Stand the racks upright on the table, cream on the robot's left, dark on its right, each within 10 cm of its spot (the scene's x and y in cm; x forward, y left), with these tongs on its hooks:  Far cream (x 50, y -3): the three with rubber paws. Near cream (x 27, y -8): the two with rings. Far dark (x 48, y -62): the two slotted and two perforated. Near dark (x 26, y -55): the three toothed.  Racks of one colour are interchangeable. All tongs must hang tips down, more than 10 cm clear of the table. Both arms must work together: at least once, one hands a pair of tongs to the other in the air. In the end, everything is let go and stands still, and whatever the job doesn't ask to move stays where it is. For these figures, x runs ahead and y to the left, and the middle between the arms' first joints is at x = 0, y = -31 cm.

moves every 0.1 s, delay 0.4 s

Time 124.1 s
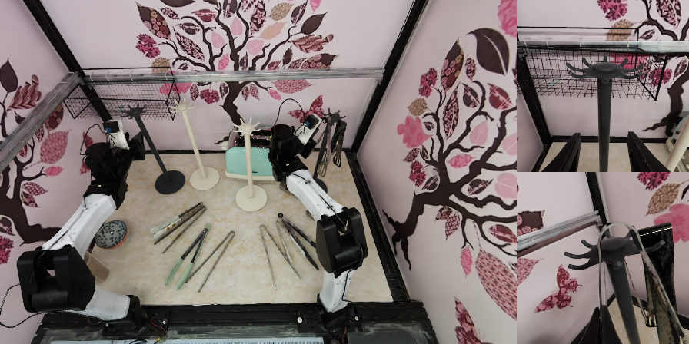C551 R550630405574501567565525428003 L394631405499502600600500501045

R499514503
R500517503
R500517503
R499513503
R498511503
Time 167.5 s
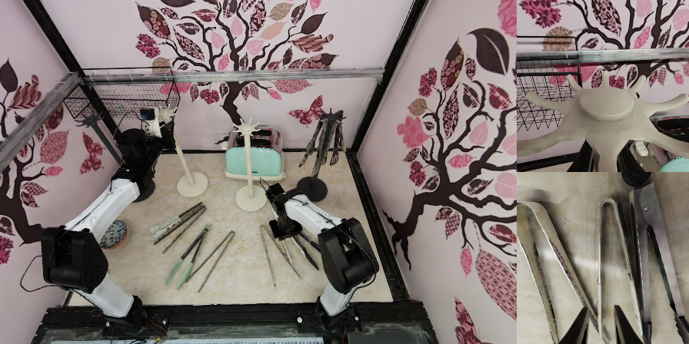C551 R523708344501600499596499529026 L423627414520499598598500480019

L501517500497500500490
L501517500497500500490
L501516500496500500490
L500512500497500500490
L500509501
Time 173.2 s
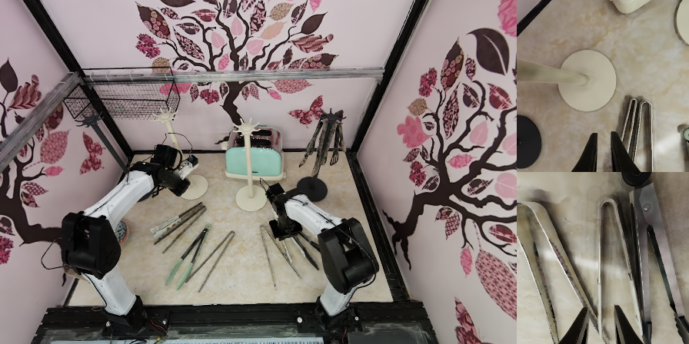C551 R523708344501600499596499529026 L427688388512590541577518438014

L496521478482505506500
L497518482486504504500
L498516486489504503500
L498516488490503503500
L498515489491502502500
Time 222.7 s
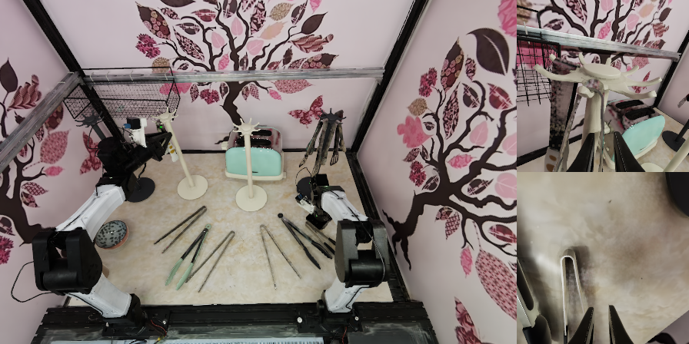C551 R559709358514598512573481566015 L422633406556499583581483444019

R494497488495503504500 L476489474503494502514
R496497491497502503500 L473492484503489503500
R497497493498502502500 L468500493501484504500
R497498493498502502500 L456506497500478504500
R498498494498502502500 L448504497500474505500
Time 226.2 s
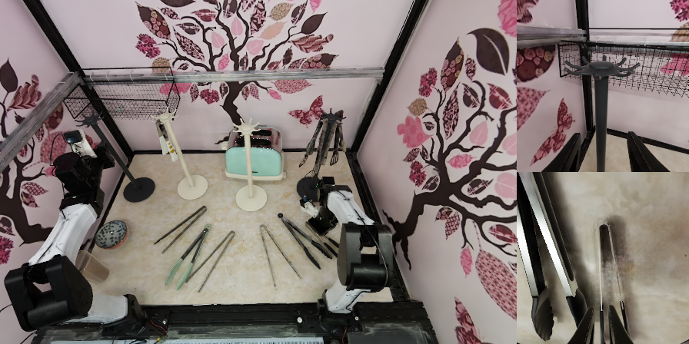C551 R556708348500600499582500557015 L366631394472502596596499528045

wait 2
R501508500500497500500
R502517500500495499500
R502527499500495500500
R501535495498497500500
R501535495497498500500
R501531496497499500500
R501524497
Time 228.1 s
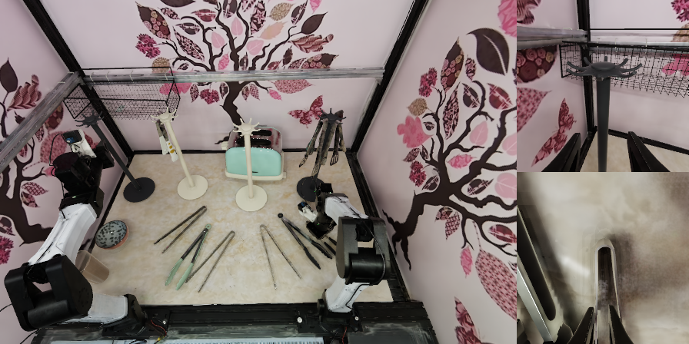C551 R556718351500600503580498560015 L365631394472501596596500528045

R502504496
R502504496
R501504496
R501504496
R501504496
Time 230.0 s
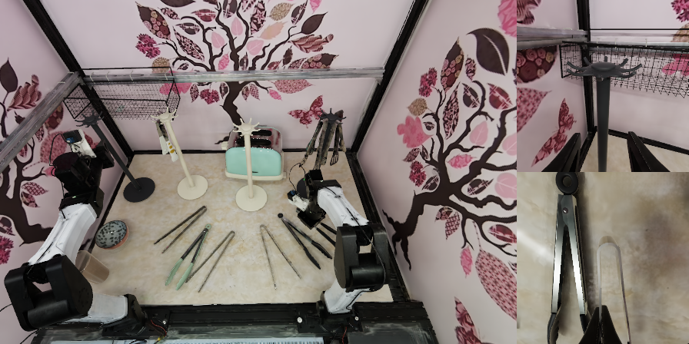C551 R545703356497600509574496567003 L365631394472501596596500528045

R455465523515496509498
R463467521514497509498
R463466521514498510498
R462466520514499510498
R453461521515497511498
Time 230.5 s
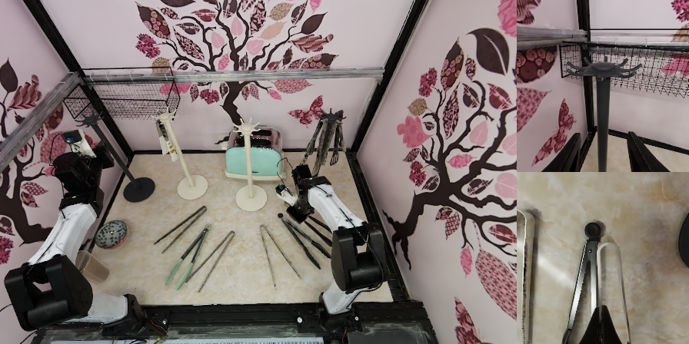C551 R533697361491598518570493571003 L365631394472501596596500528045

R460465519514498510498
R461464519513498511498
R460464519513499512498
R453460520514498513498
R460465518513498512498
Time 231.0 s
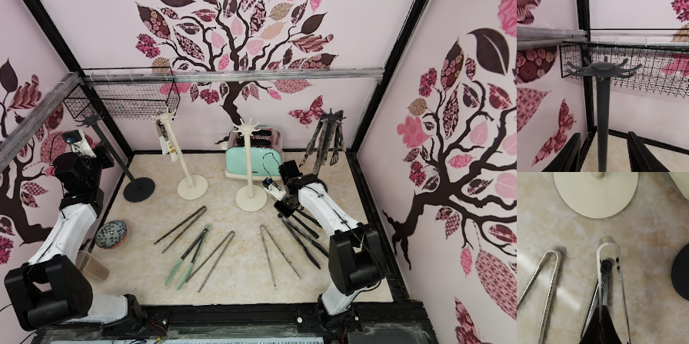C551 R520691366483595528567490574003 L365631394472501596596500528045

R460466517512499512498
R459466518512499513498
R451460520513499515498
R459463518512499513498
R452457520514499516498
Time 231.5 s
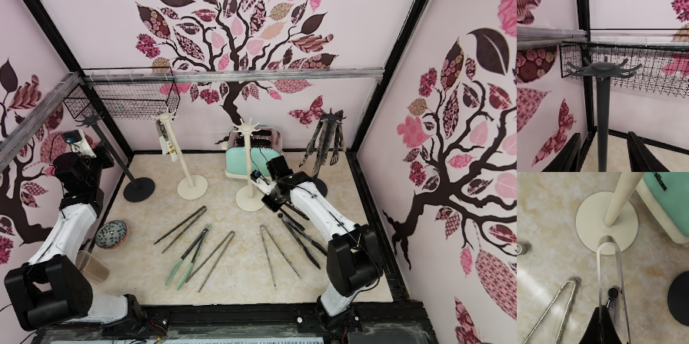C551 R509684370474590536565488575003 L365631394472501596596500528045

R444452522515499518498
R432444525517499522498
R445450521515500519498
R446447521515501521498
R444444522515502523498
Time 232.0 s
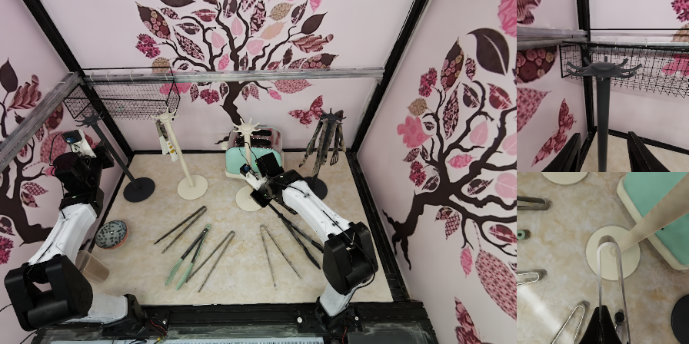C551 R498679373466584542565489575003 L365631394472501596596500528045

R453449519514501520498
R447443519515501522498
R445437521516502525498
R454442519515502522498
R450437519516502524498
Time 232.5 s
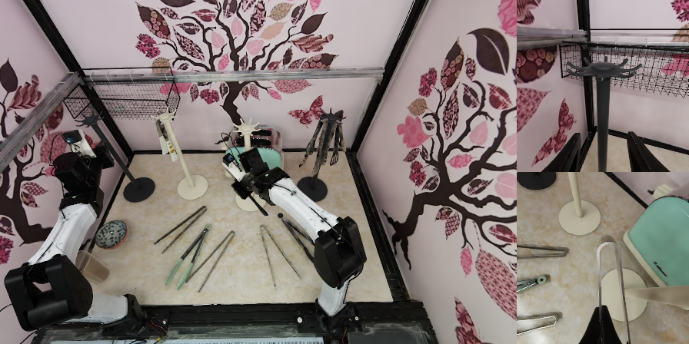C551 R478668380452571551566491575003 L365631394472501596596500528045

R450432520517502526498
R459437519516502522498
R456433518518502524498
R457429517518503526498
R465435515516503524498
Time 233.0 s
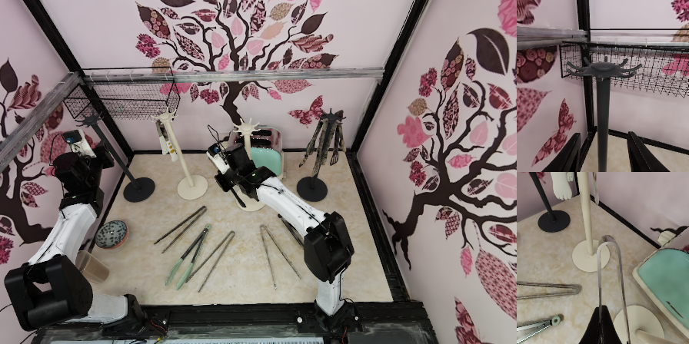C551 R462659385441556557567496574003 L365631394472501596596500528045

R464431513517503526498
R465428511518503528498
R471432510517502525498
R469429507517502527498
R475437506514502523498
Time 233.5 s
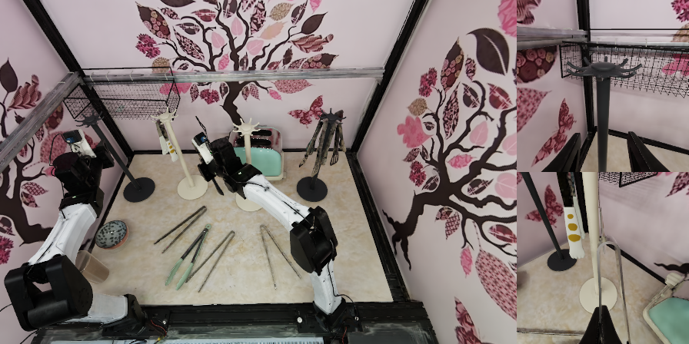C551 R448649391433537564569500573003 L365631394472501596596500528045

R478440506513502520498
R484449503511501516498
R488455502509501514498
R490458501508501513498
R489460501508501512498
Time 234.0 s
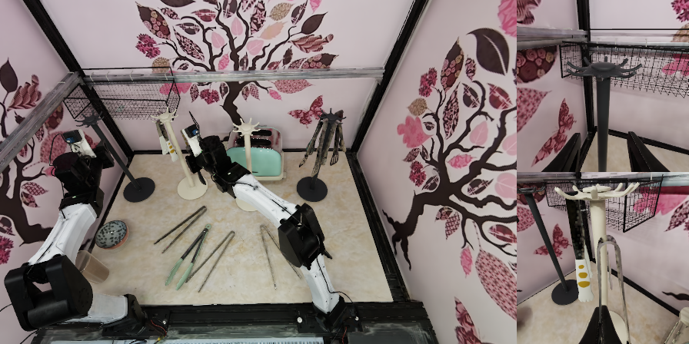C551 R438640396429519568570504572003 L365631394472501596596500528045

R489460500508501512498
R489461499508500512498
R492463496507500511498
R495464495507500510498
R496463494507500510498
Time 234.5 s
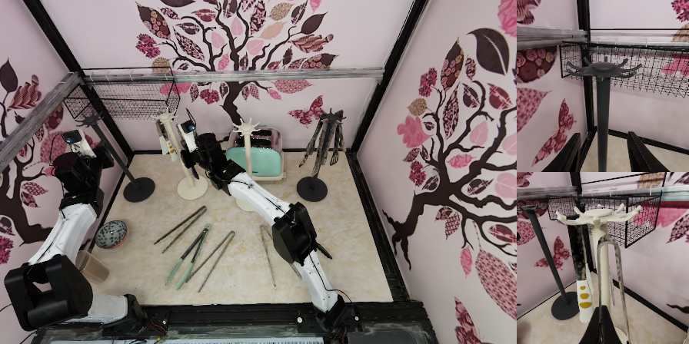C551 R434636399429511569570506571003 L365631394472501596596500528045

R496463494507500510498
R496463494507500510498
R496463494507500510498
R497467494506500509498
R498476496505500507498
R500488498502501504498
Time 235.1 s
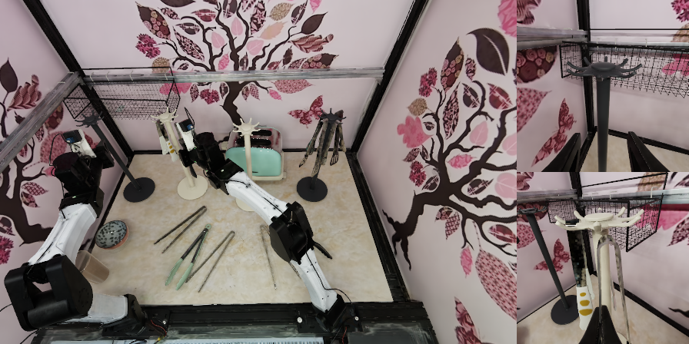C551 R432635400429510569570506571003 L365631394472501596596500528045

R502495500
R502498500
hold
hold
hold
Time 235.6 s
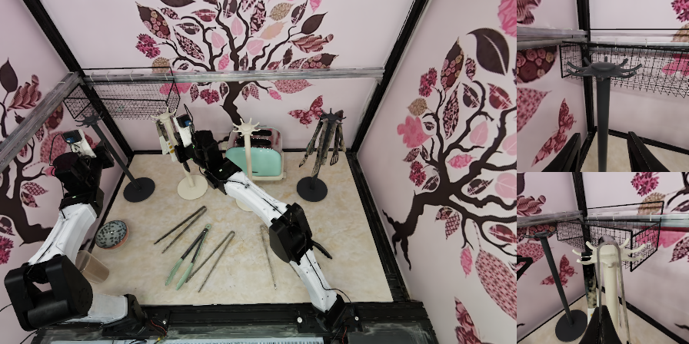C551 R431627399428500570569508572003 L365631394472501596596500528045

R498502502
R495503504
R493505507
R491513509
R488523512498500496498
R486528514497500496498
R486527514497500496498
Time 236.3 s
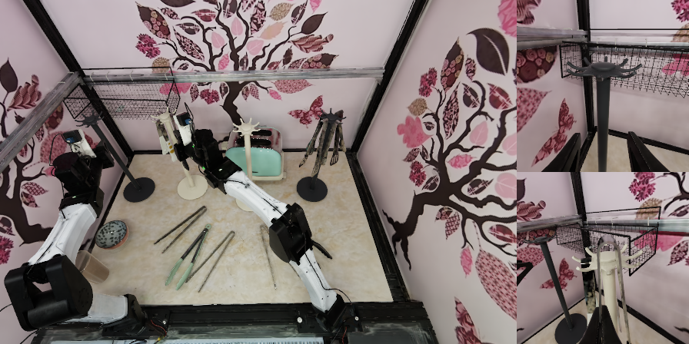C551 R431624399429497570570508571003 L365631394472501596596500528045

R487526512497500496498
R490522509497500496498
R493521506497500496498
R495522504497500496498
R496523503497500496498
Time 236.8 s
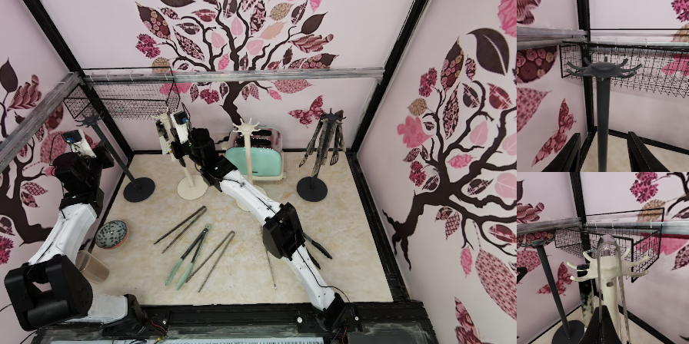C551 R427626403429495570570508571003 L365631394472501596596500528045

R496526504497500496498
R496529504497500496498
R496526503498500496498
R497520502498500497498
R498513502
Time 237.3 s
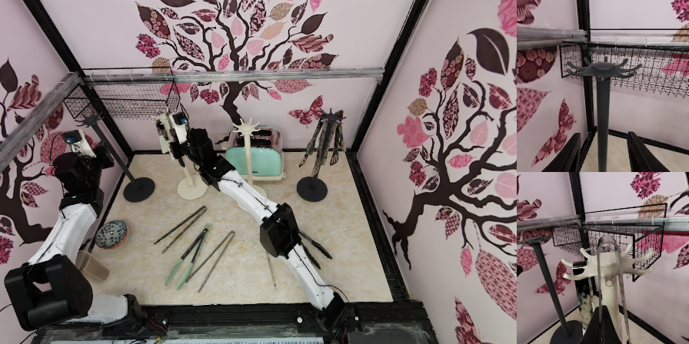C551 R426628405429496570570508571003 L365631394472501596596500528045

R498510501
R498511501
R498511501
R498511501
R498509501
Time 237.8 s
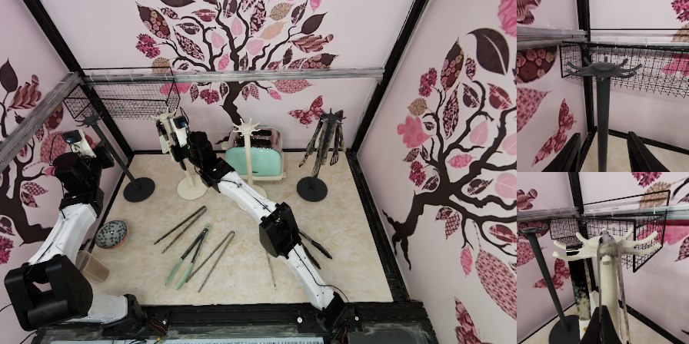C551 R425632405429498570570508571003 L365631394472501596596500528045

R499505501
R499504501
R499504501
R499504501
R499503501
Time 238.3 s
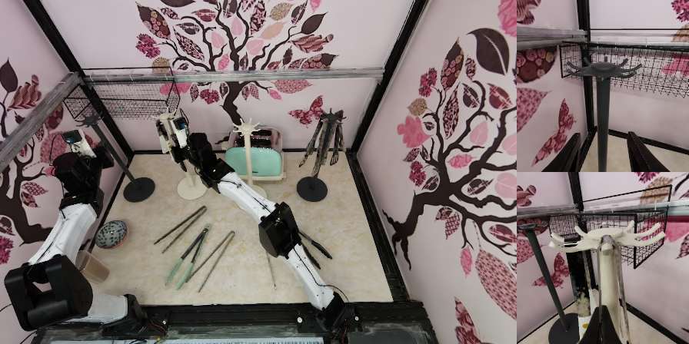C551 R425634405429500570570508571003 L365631394472501596596500528045

R499503501
R499503501
R500503501
R500503500
R500502500
R500502500
R500502500
R500502500
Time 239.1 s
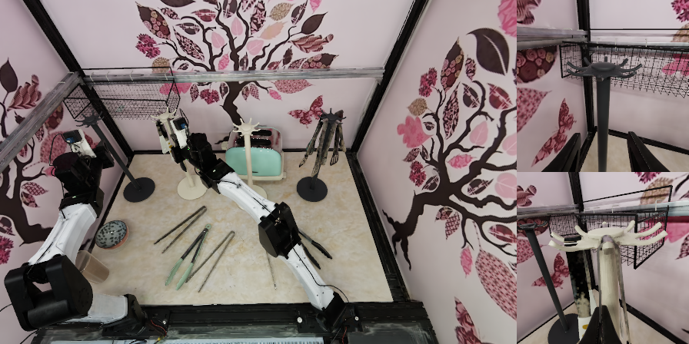C551 R425634405429499570570508571003 L365631394472501596596500528045

R500502500
R500502500
R500502500
R500502500
R500502500
R500502500500500500514
R500502500500500500514
R500502500500500500511
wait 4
R500497500
R509496492
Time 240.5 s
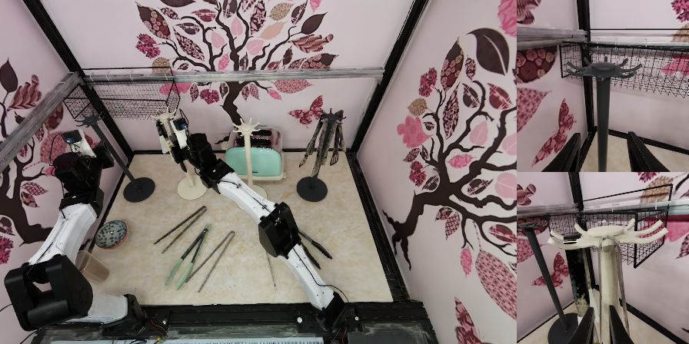C551 R425635405429500570570508571016 L365631394472501596596500528045

R517495484
R528494475500500499526
R536471470503500501526
R539462474504500498514
R538467482502501494500
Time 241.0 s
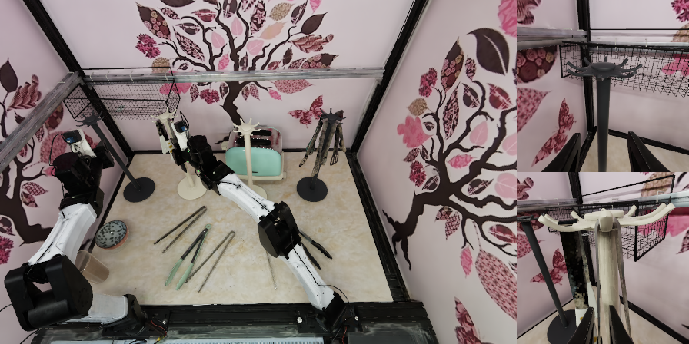C551 R425641405429504570570508571016 L365631394472501596596500528045

R527476490502501494500
R529501493496501488500
R533519494492501484500
R532518495492501485500
R535514491492500485500
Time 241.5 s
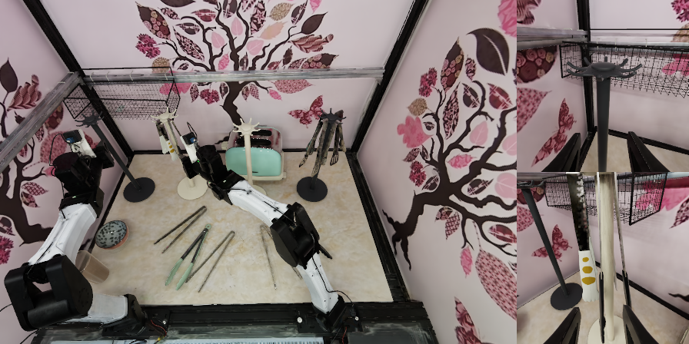C551 R435645396430515570571504570042 L365631394472501596596500528045

R536510487493499485500
R534507486493499487500
R535508485493499487500
R536512483492499486500
R536514483491498486500
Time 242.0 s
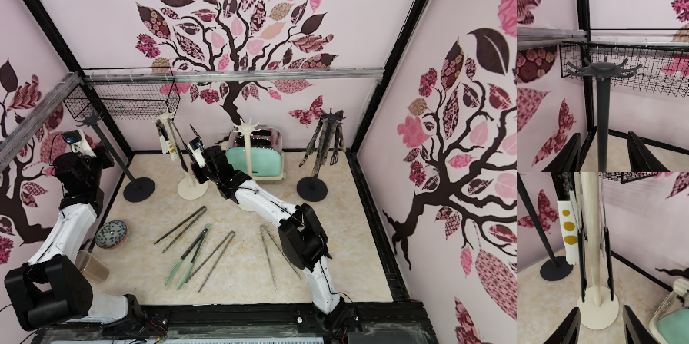C551 R444656394436535568572498569042 L365631394472501596596500528045

R538514482490498486500
R540513481490498487500
R541514480490499487500
R541514479490499487500
R541514479489499488500
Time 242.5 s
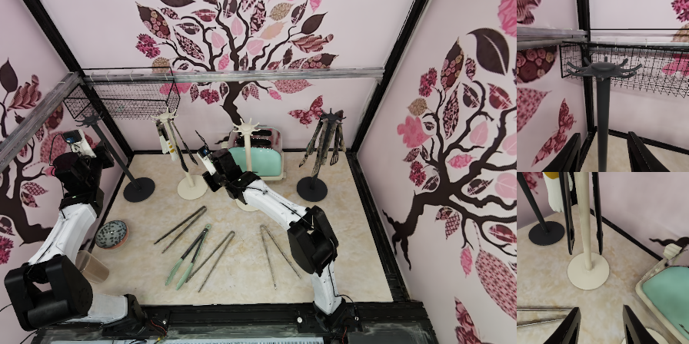C551 R455665389444554563571491570042 L365631394472501596596500528045

R543515479489499488500
R533506484492499492500
R533506482491499492500
R534506481490499492500
R540511477488499490500
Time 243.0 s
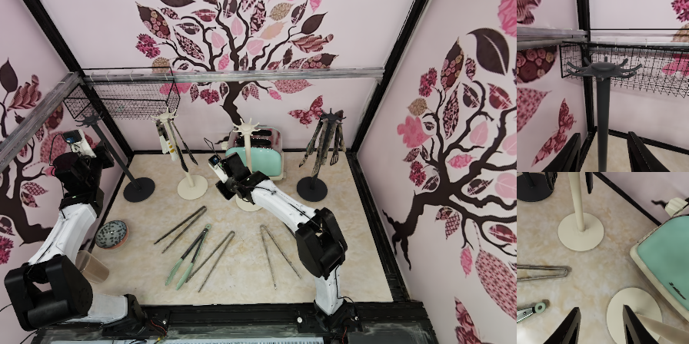C551 R468676383455571554569488572042 L365631394472501596596500528045

R533506481491500493500
R533507479490500493500
R535507478489500493500
R541509476487501491500
R534505480490501494500
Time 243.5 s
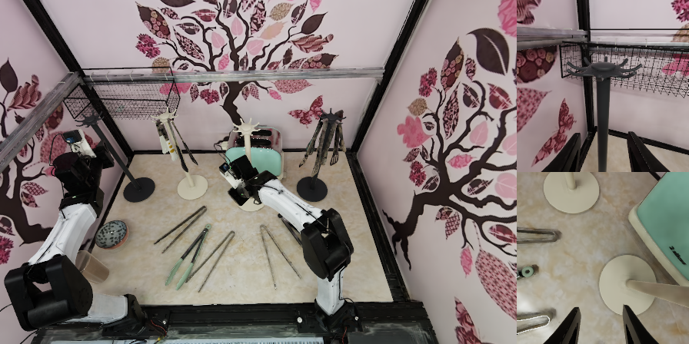C551 R480683378466582545567488573042 L365631394472501596596500528045

R534506479489501494500
R536507478488502494500
R542509477486504493500
R534504480489503494500
R535504480488504495500
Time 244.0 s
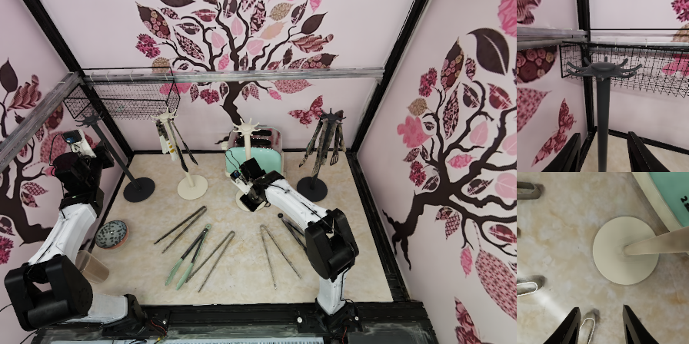C551 R492690373476591535567490573042 L365631394472501596596500528045

R537505481488505494500
R545508480486508493500
R535505482489506495500
R536506482488507495500
R536507482488507495500
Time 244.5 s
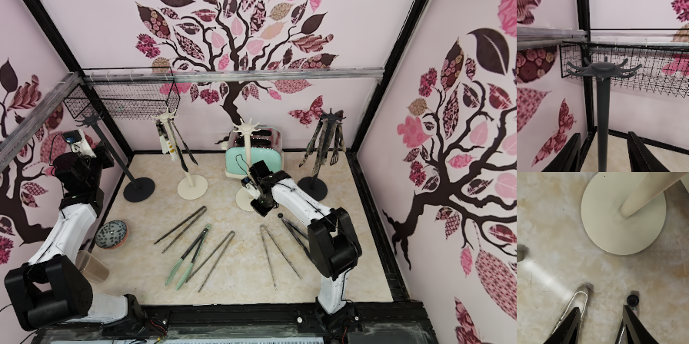C551 R503696368486596523570493571042 L365631394472501596596500528045

R540508483487509494500
R536508484488508495500
R528510484489506495500
R522513484490504496500
R519514484490504496500
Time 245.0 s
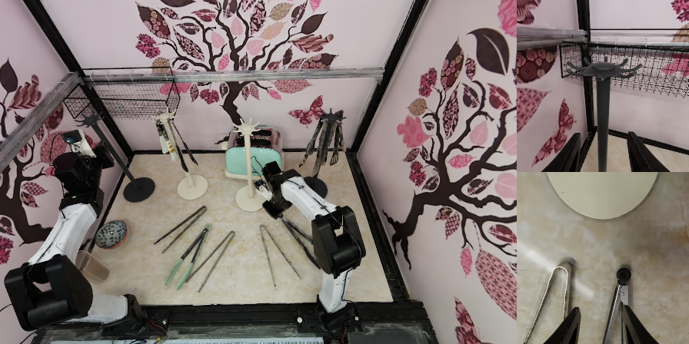C551 R515699366492599514575496566042 L365631394472501596596500528045

R517512486492504497500
R515509489493503498500
R513508490494503498500
R513507490494503498500
R512508490494503498500
